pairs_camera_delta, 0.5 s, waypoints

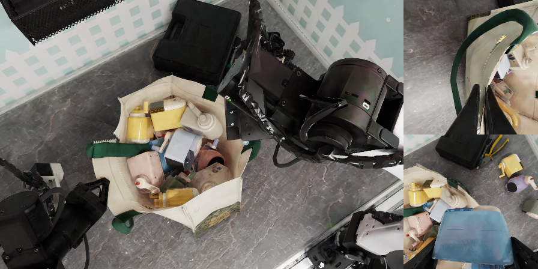R 93 -38 550, -13 -12 98, 99 -11 12, 85. L -193 99 638, 27 -48 84, 60 -59 -53, 5. Camera 820, 0 -35 -94

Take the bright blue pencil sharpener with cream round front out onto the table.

R: position x=+94 y=+15 z=+28 rotation rx=-8.4 ry=-0.4 rz=-12.9 grip=-6 | L: position x=+0 y=+0 z=+0 rotation rx=+0.0 ry=+0.1 rz=+0.0 grip=-5
